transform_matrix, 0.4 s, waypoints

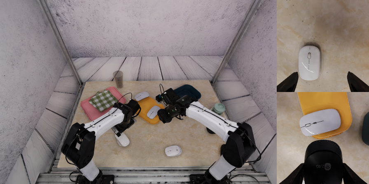R 322 -88 153, 34 18 -92, 57 -82 5, 61. L 274 161 90, 17 12 -98, 68 -73 3, 85. Camera -131 65 885, 66 1 -75, 0 -100 -1
right matrix: 0.751 0.567 0.338 0.322 0.540 -0.822 0.178 -0.088 0.379 0.049 -0.924 0.153; gripper: 0.061
left matrix: 0.712 0.681 0.175 0.274 0.670 -0.732 0.122 0.161 0.211 0.030 -0.977 0.090; gripper: 0.085

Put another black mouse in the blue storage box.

right matrix: 0.755 0.584 0.298 0.378 0.568 -0.810 0.149 -0.135 0.328 0.056 -0.943 0.173; gripper: 0.021
left matrix: 0.745 0.608 0.274 0.236 0.573 -0.794 0.204 0.177 0.342 0.004 -0.940 0.072
